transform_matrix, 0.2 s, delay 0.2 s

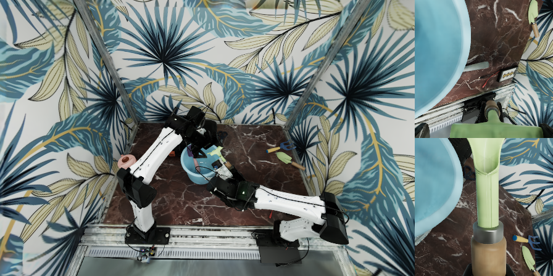R 247 -76 229, 91 -10 -41, 22 -72 66, 22. L 307 12 289, 2 -64 -77, 23 -74 63, 92. Camera -97 47 886, 62 -1 -78, 1 -100 3
right matrix: 0.365 0.217 0.906 0.247 0.688 -0.719 -0.105 -0.076 0.628 0.661 -0.411 0.229; gripper: 0.022
left matrix: 0.974 0.227 0.021 0.307 0.188 -0.743 -0.642 0.012 -0.130 0.629 -0.766 0.289; gripper: 0.092

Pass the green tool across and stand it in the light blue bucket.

right matrix: 0.365 0.216 0.906 0.247 0.687 -0.719 -0.105 -0.076 0.628 0.661 -0.411 0.229; gripper: 0.000
left matrix: 0.976 0.209 0.060 0.309 0.195 -0.718 -0.669 -0.003 -0.097 0.664 -0.741 0.286
